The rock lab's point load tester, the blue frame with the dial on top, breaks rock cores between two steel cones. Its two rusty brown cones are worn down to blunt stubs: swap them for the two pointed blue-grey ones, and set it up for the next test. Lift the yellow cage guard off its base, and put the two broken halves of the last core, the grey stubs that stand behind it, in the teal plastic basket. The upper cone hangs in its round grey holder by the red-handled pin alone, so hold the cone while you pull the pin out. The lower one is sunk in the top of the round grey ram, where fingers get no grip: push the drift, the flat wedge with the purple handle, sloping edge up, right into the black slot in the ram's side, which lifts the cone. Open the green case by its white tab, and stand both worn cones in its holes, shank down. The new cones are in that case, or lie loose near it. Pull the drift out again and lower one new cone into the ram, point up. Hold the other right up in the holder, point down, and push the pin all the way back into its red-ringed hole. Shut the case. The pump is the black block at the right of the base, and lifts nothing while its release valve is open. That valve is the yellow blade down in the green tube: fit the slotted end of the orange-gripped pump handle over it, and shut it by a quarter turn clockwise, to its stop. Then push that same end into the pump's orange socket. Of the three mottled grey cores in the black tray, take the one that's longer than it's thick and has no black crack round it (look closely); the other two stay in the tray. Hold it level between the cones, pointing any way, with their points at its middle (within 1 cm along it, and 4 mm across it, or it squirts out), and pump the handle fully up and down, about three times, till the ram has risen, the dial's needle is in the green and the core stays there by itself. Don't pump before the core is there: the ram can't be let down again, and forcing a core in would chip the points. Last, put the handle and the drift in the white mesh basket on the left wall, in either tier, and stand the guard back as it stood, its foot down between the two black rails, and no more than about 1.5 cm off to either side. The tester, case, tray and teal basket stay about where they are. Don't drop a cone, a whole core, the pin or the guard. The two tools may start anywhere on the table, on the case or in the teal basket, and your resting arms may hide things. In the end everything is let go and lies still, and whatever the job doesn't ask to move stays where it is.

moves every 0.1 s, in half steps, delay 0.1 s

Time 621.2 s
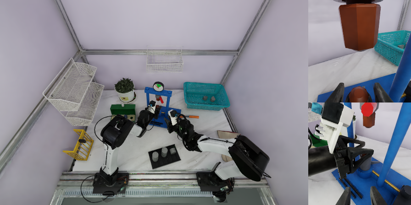C551 R522679362448526581584500554030 L510684392551504586586500449041

L500522500494500505500
L500522500494500505500
L500518500494500505500
L500512500
L500506500
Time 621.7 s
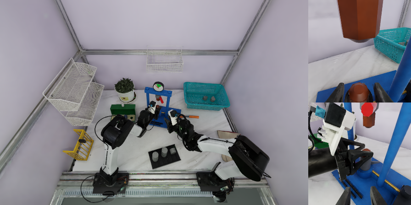C551 R522679362448526581584500554030 L510686392551508586586500449041

hold
hold
L500496500
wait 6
L500496500501500498492
L500496500501500498492
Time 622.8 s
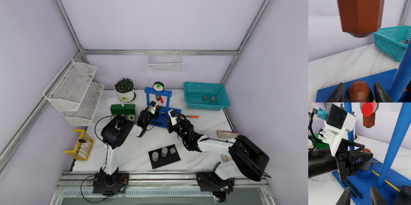C551 R522679362448526581584500554030 L510687392551509586586500449040

L500496500501500498484
L500496500501500498484
L500498500500502500484
L501498498500502500484
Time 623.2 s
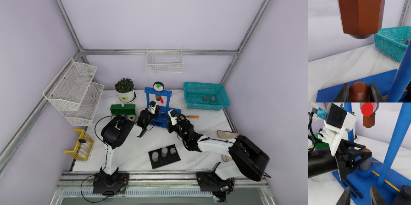C551 R522679362448526581584500554030 L509687392551508586586500449028

L501498498500502500492
L500498500500500500492
L500498500500500500492
hold
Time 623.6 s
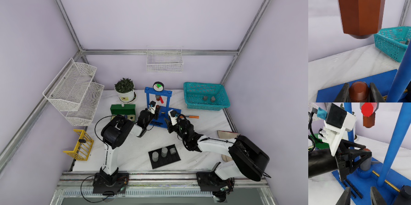C551 R522679362448526581584500554030 L509687393551509586586500449027

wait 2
L500482500
L500464500
L500448500
L500432500
L498416499505500496490
L498404499509500494490
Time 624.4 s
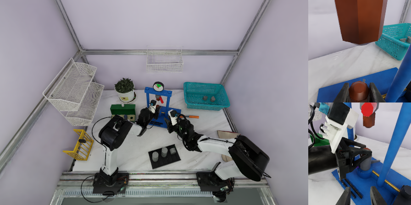C551 R522679362448526581584500554030 L510685392551514585586500449027

L500418500510500493490
L502438501509500494490
L502456501508500496490
L502462501508500496490
